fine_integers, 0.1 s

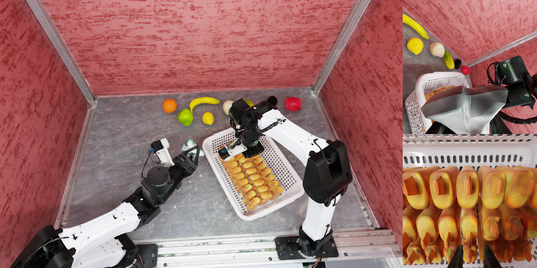R 317 -130 113, 2 2 -100, 93 38 2, 18. L 276 63 223, 82 -57 -8, -21 -44 87, 41. Camera -107 44 890, 56 -1 -83, -5 -100 -2
31672,-13019,11346,17519,25993,399,1822,27624,6298,22336,17298,4121,10944,4077

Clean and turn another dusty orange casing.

31651,-13487,10157,17560,26053,184,1868,27618,6279,22354,17295,4112,10952,2997
